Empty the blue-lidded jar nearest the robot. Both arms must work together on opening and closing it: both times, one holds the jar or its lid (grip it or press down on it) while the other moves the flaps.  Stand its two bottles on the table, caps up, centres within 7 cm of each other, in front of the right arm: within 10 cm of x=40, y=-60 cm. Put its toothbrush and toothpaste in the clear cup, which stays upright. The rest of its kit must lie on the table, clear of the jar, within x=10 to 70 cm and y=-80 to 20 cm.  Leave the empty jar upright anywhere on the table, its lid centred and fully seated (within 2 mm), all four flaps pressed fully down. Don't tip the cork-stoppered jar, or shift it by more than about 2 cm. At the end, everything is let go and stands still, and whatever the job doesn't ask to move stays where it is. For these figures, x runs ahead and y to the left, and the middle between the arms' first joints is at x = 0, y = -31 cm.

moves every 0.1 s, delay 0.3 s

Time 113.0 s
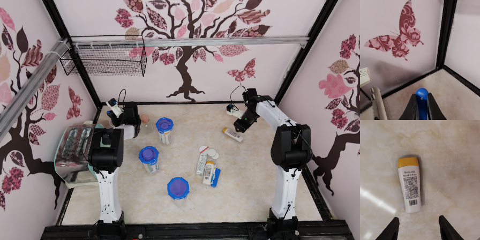C550 R577697404494598521570489571053 L403683415415516549550502586016

R496525492487501492500 L498505500
R498522488489501495500 L498503499501499501518
R498518487491500496500 L499502499501499501518
R498514488492500497500 L499503499501499500515
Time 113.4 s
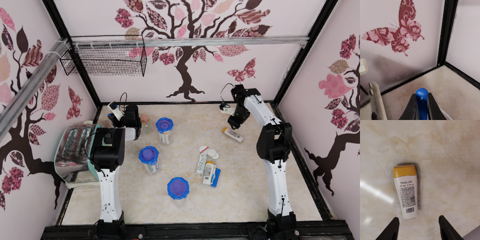C550 R574700409505599513568487572053 L403687415414516549550502587016

R497514490493500498500 L499502500
R497514491493500498500 L499502500
R496514492494500499500
R496513493495500499500 L500504499498499500500
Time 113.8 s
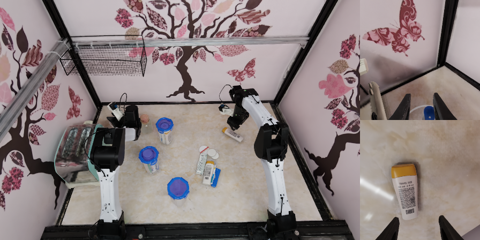C550 R574701409508599510568487572053 L403687415414515549550502587032

R498508494496500499500 L500506498496499500500
R500504496 L501492497496499500500
R501502498 L502477495497498500500
L506467491497497500500
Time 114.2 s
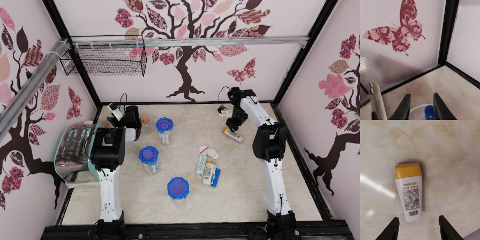C550 R573704407509599506568489573053 L403688415414515548549502587032

R501499502 L511457486499497500500
R501498502 L527458482497501498500
L541464479495504495500
L553464473493510491500
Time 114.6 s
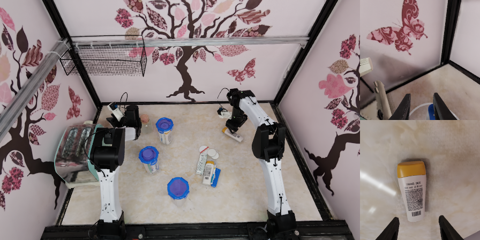C550 R573705406510599504568490573053 L403687413413517545547507588032

L557464468491513487500
L559469463489516485500
L562475462487518483500
L565487462485519483500
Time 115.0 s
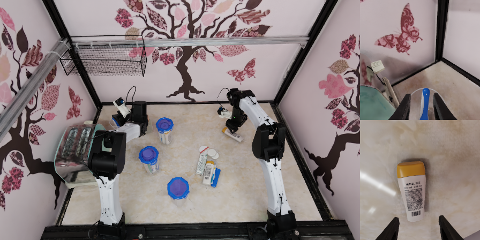C550 R573705406510599504568490573053 L417677409417523550553508584032

L567494463483519483500
L568498462483519483500
L567497461483519483500
L566498460483519484495
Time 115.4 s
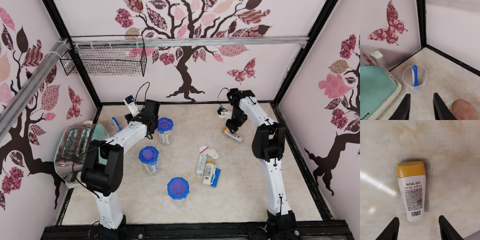C550 R573705406510599504568490573053 L438669400431539561569508572032

L566497460483519484495
L565500461482519485500
L564502460481519486500
L564506460480519487500
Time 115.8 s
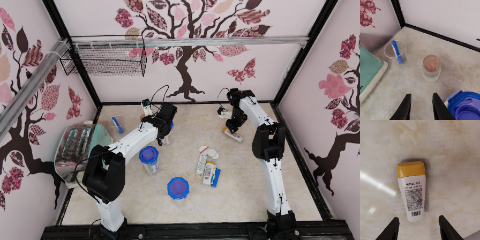C550 R573705406510599504568490573053 L461672391452558566584509554029

L565512460479519489500
L564519460478520491500
L563525460476520493500
L560528459475520494500
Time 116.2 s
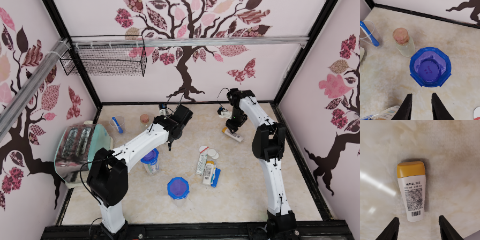C550 R573705406510599504568490573053 L483673382474572564594504534028

L560526460476520495500
L558527459475521496500
L557528458475522497500
L555530460476522499500
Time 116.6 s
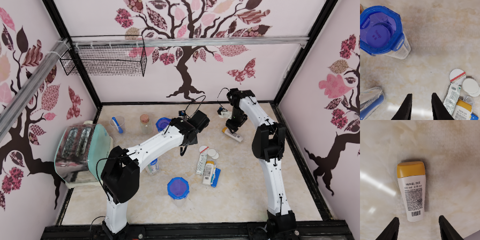C550 R573705406510599504568490573053 L502680374490584553599503515028

L554531461477522500500
L547531466479519500500
L540530469481517501500
L527524475484514501500
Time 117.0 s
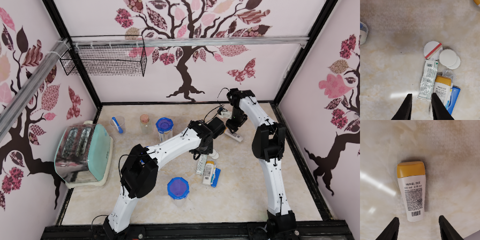C550 R573705406510599504568490573053 L524692364503594534600500491028

L521519479486511501500
L513511483489508501500
L509505486492506501500
L503500487494504501500
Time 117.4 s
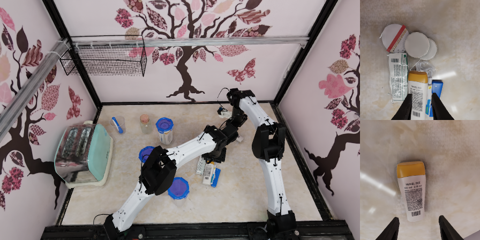C550 R573705406510599504568490573053 L539703358508598519597497476028

L500497488495503501500
L498496489495502501500
L498496490495502501500
L498496491496501501500
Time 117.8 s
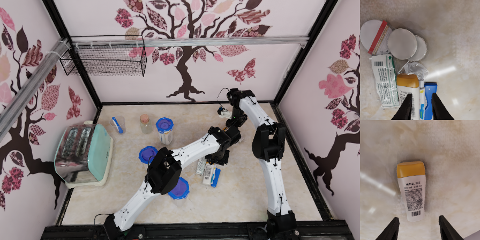C550 R573705406510599504568490573053 L542707357509599514596496471028

L498496491496501501500
L498497492496501501500
L499498494
L499499496
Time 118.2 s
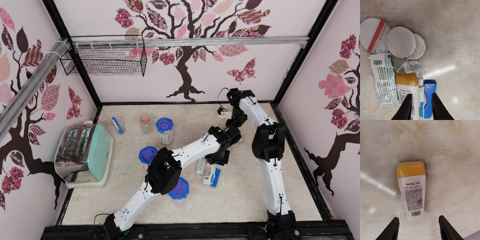C550 R573705406510599504568490573053 L542706356509599513595495471028

L499501498
hold
hold
hold
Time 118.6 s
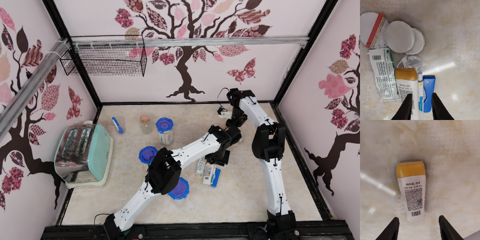C550 R573705406510599504568490573053 L542705355509599510595495470028

hold
R498511500498499500500 L504512501500499501500
R496522500496497500500 L507523501499498502500
R496530500494497499500 L508530502498498503500
R497539499492497499500 L508530502499498503500
R497540497492498499500 L505523503499497502500
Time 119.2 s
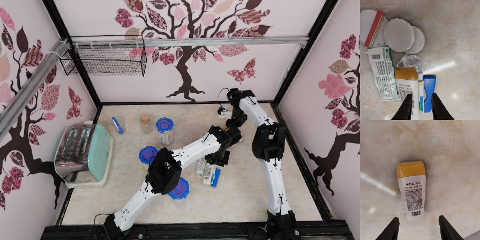C550 R573705406510599504567490573053 L542707354508599509595495470028

R498536495492498499500 L503516503
R498528496494499499500 L502511504500497500500
R498523497495499499500 L502509504
R498519496496499500500 L502509504
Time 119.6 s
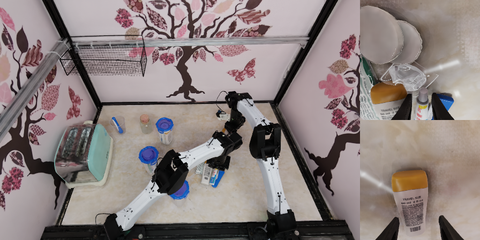C550 R573713407511599500567493574053 L544718354503600505595499469028

R498516495496499500500 L501509503
R498515495496499500500 L500509503
R498515494496499500500 L500509503
R498514494496499500472 L500509503
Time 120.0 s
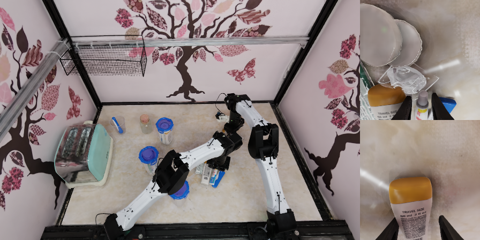C550 R573716407511599499566493574053 L544718354503600505595499470028

R498515494496499500472 L500509503
R498514494496499499485 L500509502
R499514494496499499490 L501509502
R499514494496499500490 L501508501
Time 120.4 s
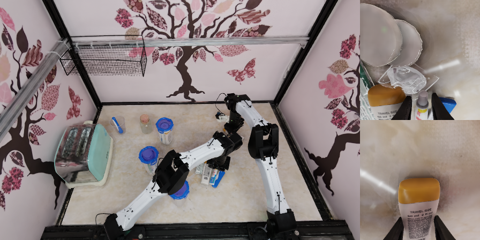C550 R573716408511599499566493574038 L544718354503600505595499470028

R499514494496499500490 L501508501
R499514494496499500490 L501508501500500501472
R499514494496499500490 L501508501500500501472
R499514494496499500490 L501508501499500501488
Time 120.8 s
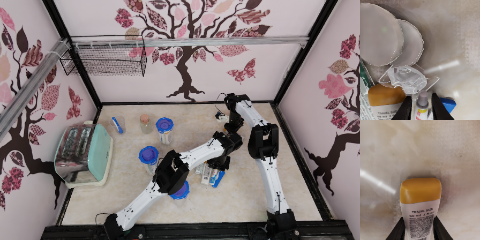C550 R573716408511599500566493575036 L544718354503600505596499471028

R499514494496499500490 L500508501500500500488
R499514494496499500490 L500508501500500500488
R499514493496499500490 L500508500
R499514493496499500490 L500508500
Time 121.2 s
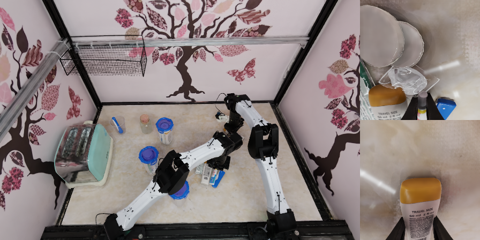C550 R573716408511599500566493575036 L544718354502600506596499472012

R499509493496499500490 L500508500
R499504493497499500490 L500508501
R499495493499499500490 L500503501
R499486494501499501490 L500498501501500499490
R496473499505499503490 L500489501502500498490
R494464505509499505495 L500480501502500496490
R490459515515498509500 L500468501504500494490
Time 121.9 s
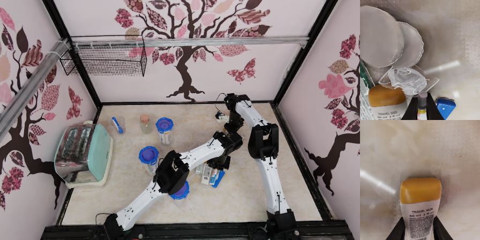C550 R573715408512599500566492575034 L544718354502600506596499472012

R487454524521498513500 L501455501505500493490
R500500500500500500500 L500500500500500500490
R500500500500500500500 L500500500
R502507496497500498500
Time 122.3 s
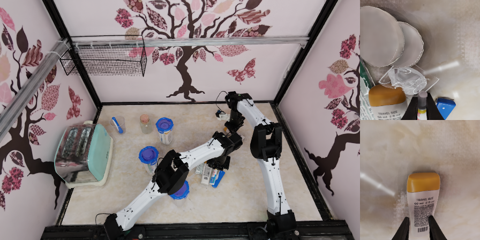C550 R572710408508600505566491575026 L544718354503600506596498472012

R503505494497501499500 L499496499
R503501496 L499496499
R503500497 L498496499
R503500497 L498496499
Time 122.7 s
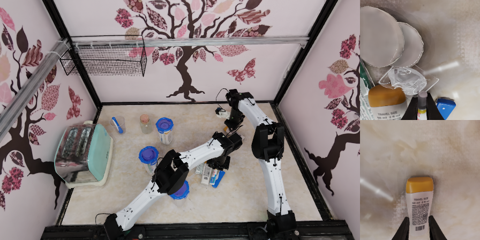C550 R570708410506599509565489575026 L544718354504600507596498472012

R503500497499501500514 L500491501501500499490
R502500497499500500514 L501485501502500497490
R501500497499500500526 L500474502503501495490
R500499498499500500518 L498463502505501493490
R500499499500500500509 L488451502506499494490
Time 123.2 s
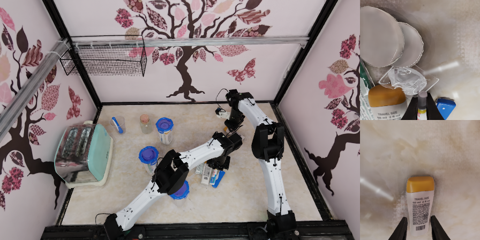C550 R571709409506599508565490575036 L544718354504600507596498472012

L481439503508496494490
L472422511512491493490
R500498501 L463413519515487494490
R501498496499500499500 L457414528517483495490
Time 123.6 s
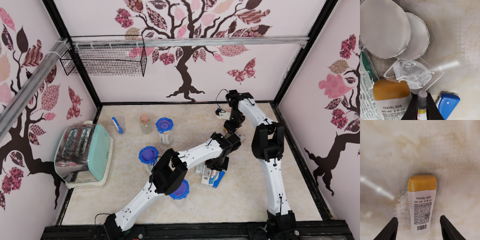C550 R571709408506600507565491575057 L542716353504600507596498472012

R503498491496500499500 L453420533518482497490
R506498489494501498500 L448430533517481500490
R508498489492502497500 L445436533516481502490
R509498488490503496500 L441438533516481502490
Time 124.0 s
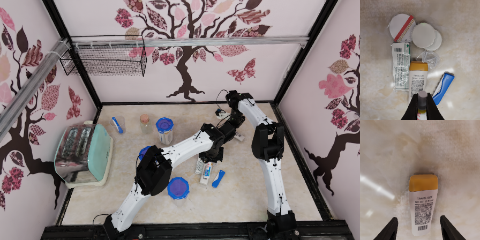C550 R571710408507600506565491575057 L533696357508598518598495482012

R512503486487503496500 L439435534517481502490
R512511492489504496500 L436432535518482501490
R511514501493504497500 L433430535520482501490
R507512510500503499500 L430433534520482501490
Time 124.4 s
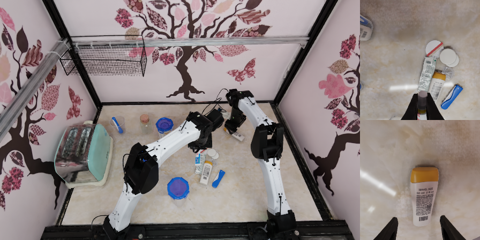C550 R572707406508600502565493575057 L518684367501596529600499501012

R504509514504502500500 L429436532520482502490
R503514503501502500500 L427442531520482503490
R503520499499501499500 L426446531520482504490
R504522496498501499500 L424451530520482505490
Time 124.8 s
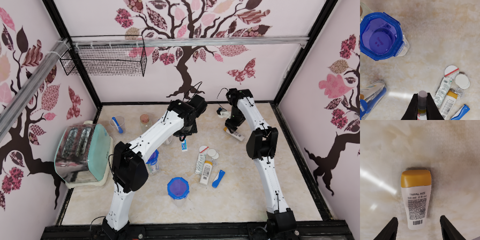C550 R573709409510599500567493574057 L500671379492591541598500519012

R503512502502501500500 L423455530520482506490
R502505504504501500500 L422460528520482507490
R502509502502501500500 L422463527520482507490
R502509502 L421467525520482508490
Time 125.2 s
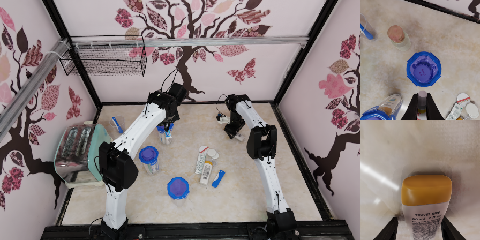C550 R574718406511599493567497574057 L478663389480584550593500538012

R502509502 L420468525521482509490
R503509501 L421474522520482510490
R503509500 L422479520519482510490
R503509500 L431486517517483510490
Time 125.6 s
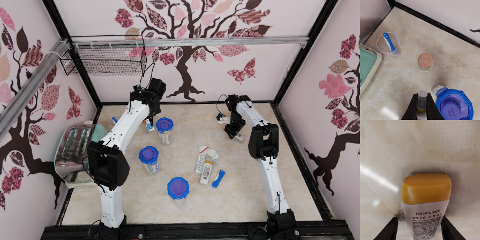C550 R574717406511599495567496574057 L454662398465577553583500556012

R503508500 L440490515515485510490
R503509500 L455493513512488509490
R503508500 L466497511510491509490
R503509500 L475498509507493508490
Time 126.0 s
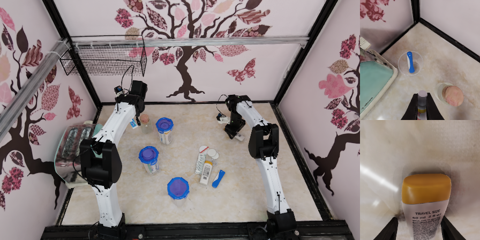C550 R574717406511599495567496574057 L431666403449570551571501570012

R503509500 L480499505504495507490
R503509500 L485492504504496505490
R503508500 L487487501504497505490
R503508500 L489485500504497504490
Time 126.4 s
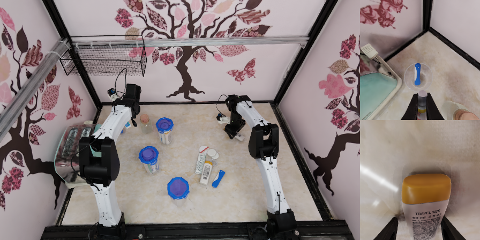C550 R574717406511599495567496574057 L422670406442564550565501576012

R503508500 L490485499504498504490
R503508500 L490486499503498504490
R503508500 L490486499503498504490
R503508500 L492486498503498503490
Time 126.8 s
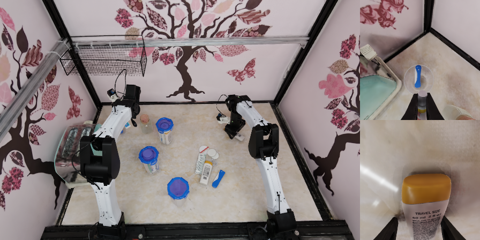C550 R574717406511599495567496574057 L421671407441564549565501576012

R502508500 L495488499503499502490
R503508500 L498489499
R502508500 L500491499
R503508500 L500492498
